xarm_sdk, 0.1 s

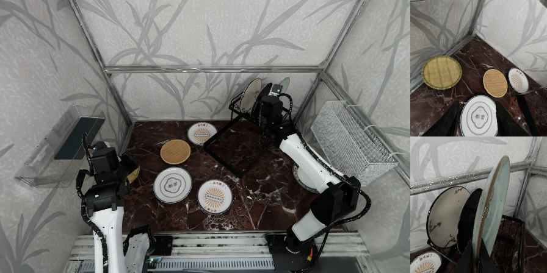R 492 -215 375, 94 -27 -21, -29 -95 -11, 7. L 247 368 300, 80 20 -56, 47 -79 39, 47. Camera -120 65 883, 64 0 -77, -1 -100 0
right.set_servo_cartesian([491.9, -215.2, 374.8, -152.7, -76.6, -43.9])
right.set_gripper_position(59)
left.set_servo_cartesian([246.5, 368.2, 300.1, 145.4, -46.8, 57.6])
left.set_gripper_position(425)

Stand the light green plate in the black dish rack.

right.set_servo_cartesian([489.8, -214.4, 341.3, -152.2, -76.1, -44.8])
right.set_gripper_position(0)
left.set_servo_cartesian([246.5, 368.2, 300.3, 145.4, -46.9, 57.6])
